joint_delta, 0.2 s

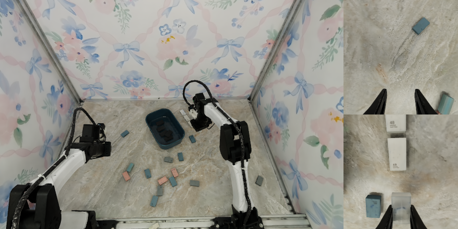R joints 14 135 114 -62 0 -12, 477 -191 45, 13 3 -99, 43 -90 3, 23. L joints -2 79 48 -29 -2 -2, 332 293 102, 50 0 -87, -1 -100 -1, 37. Camera -113 -22 907, 63 -2 -78, -2 -100 0

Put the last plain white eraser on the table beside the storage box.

R499516503535478492489 L500500500500500500499
